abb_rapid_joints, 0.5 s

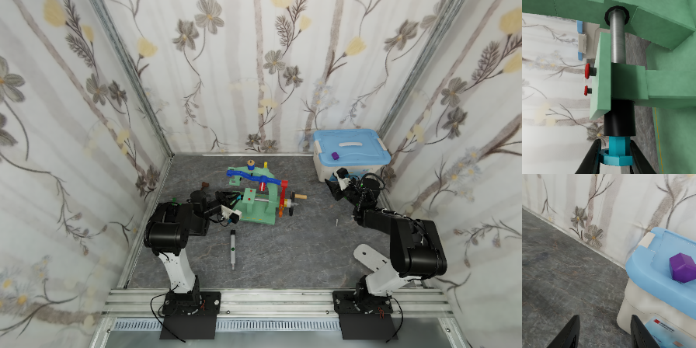R joints -4 93 39 39 -33 -23, 439 -248 169, 86 47 -21, 51 -82 25, 43. L joints -2 108 33 61 52 92, 388 163 109, 57 -81 -16, -21 4 -98, 24. Camera -126 60 897, 63 0 -78, 0 -100 0
T_ROB_R: MoveAbsJ [-3.8,92.9,39.1,39.3,-32.6,-22.9], vmax, fine, tool0;
T_ROB_R: g_MoveTo 43.4;
T_ROB_L: MoveAbsJ [-1.5,107.8,33.1,60.6,52.3,92.0], vmax, fine, tool0;
T_ROB_L: g_MoveTo 23.7;

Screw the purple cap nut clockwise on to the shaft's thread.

T_ROB_R: MoveAbsJ [-6.1,95.9,48.1,36.4,-25.5,-8.5], vmax, fine, tool0;
T_ROB_R: g_MoveTo 43.6;
T_ROB_L: MoveAbsJ [-1.6,108.0,33.4,60.3,53.5,92.0], vmax, fine, tool0;
T_ROB_L: g_MoveTo 10.6;
